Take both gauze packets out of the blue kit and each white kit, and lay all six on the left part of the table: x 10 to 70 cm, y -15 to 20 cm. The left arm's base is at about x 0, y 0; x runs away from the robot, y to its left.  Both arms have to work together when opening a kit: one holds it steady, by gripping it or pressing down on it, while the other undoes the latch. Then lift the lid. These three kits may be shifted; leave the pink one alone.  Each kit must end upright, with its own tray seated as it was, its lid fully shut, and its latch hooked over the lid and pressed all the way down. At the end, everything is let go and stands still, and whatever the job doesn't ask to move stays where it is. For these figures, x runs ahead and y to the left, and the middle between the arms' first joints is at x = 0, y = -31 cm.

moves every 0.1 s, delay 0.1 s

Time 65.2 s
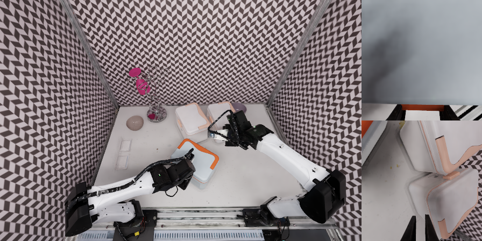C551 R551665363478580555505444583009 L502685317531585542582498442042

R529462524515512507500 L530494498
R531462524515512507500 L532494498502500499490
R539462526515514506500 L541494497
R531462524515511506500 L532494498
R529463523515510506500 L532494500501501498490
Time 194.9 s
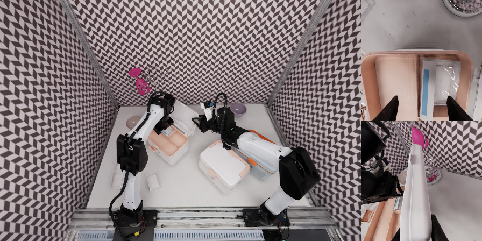C551 R514654382428530562569530566023 L467678382484596521570497572064

L500503499
hold
L501497498
L501497499
L501497499
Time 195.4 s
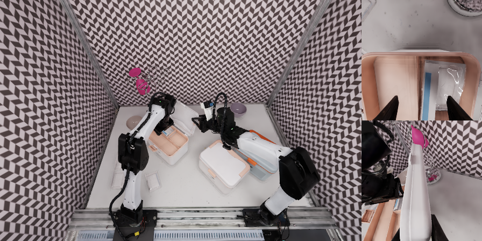C551 R514654382428530562569530566023 L467680381482597519569499572064

L500497500
L500497501
L500497501
L501497501
hold
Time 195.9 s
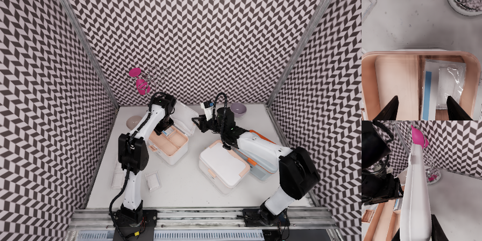C551 R514654382428530562569530566023 L467679381482597518569499572064

hold
hold
hold
hold
L500500500500500500460
L500500500501500500460
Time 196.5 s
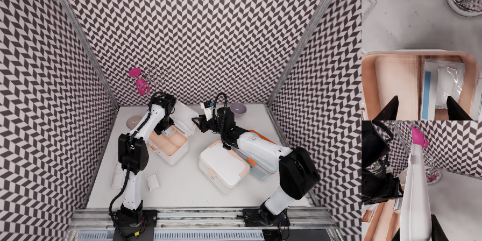C551 R514654382428530562569530566023 L467679381482597519569499572055

L500500500501500500460
L500500500500500500475
L500500500500500500486
hold
hold
